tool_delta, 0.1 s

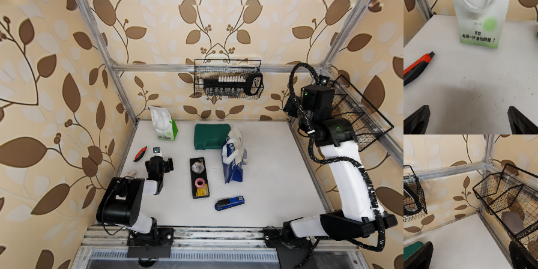R 391 413 494, 42 32 85, 90 0 -44, 89. L -236 815 486, -14 51 85, 99 2 15, 94. Camera 888, 0 77 64, 100 1 0

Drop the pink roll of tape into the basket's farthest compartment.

R456450452506489492501 L500500500
